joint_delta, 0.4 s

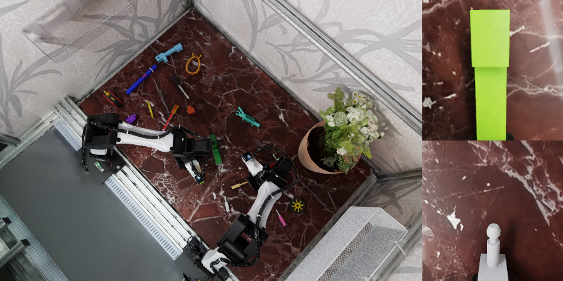R joints 8 118 79 -46 -21 -73, 384 -195 15, 5 36 -93, 99 -15 0, 17. L joints -47 110 71 -43 13 59, 228 7 25, -7 -26 -96, -96 29 -1, 18. Camera 179 -152 1166, 15 15 -98, 71 -70 0

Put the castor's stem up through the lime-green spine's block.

R501483519467500501483 L503476525456502491482
